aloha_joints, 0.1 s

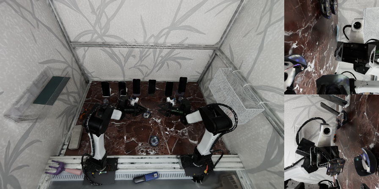R joints 10 105 33 57 -61 73, 340 -95 115, 31 94 -13, 2 -14 -99, 69. L joints -21 111 48 35 59 -63, 339 17 96, 11 -96 -25, -2 -25 97, 19. Camera -122 76 854, 63 -5 -78, -4 -100 3
[-0.363, 1.944, 0.839, 0.614, 1.037, -1.095, 0.20, 0.175, 1.837, 0.573, 0.991, -1.062, 1.266, 0.73]

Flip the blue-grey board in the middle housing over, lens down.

[-0.354, 2.067, 0.796, 1.099, 1.083, -1.401, 0.07, 0.260, 1.969, 0.651, 1.231, -1.113, 1.490, 0.72]
